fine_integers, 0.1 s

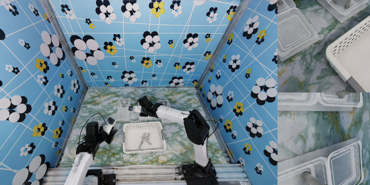R 432 9 104, 60 23 -77, 80 -16 58, 15. L 258 206 141, 59 -53 -61, -65 -76 2, 30. Camera -74 84 878, 66 -7 -75, -10 -99 1
43167,874,10367,20124,18521,9227,1536,25835,20630,14145,24069,-8849,11676,2951

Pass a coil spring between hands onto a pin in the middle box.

42949,1020,9875,20193,18745,9264,0,25835,20630,14146,24070,-8833,11688,2862
